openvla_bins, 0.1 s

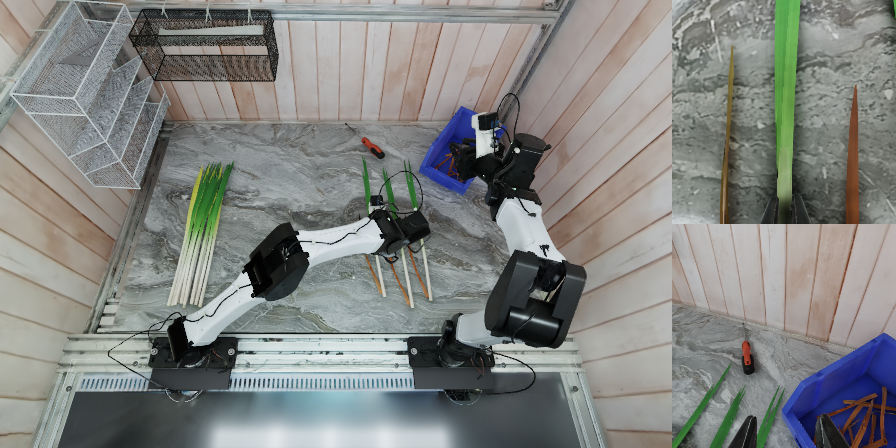R 299 -191 849, -36 -63 69, 93 -32 20, 31. L 107 40 985, -6 -3 100, 100 -8 6, 8. Camera 895, 1 -48 -88

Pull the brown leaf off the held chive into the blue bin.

122 130 128 129 124 124 84 128 123 120 128 133 128 14
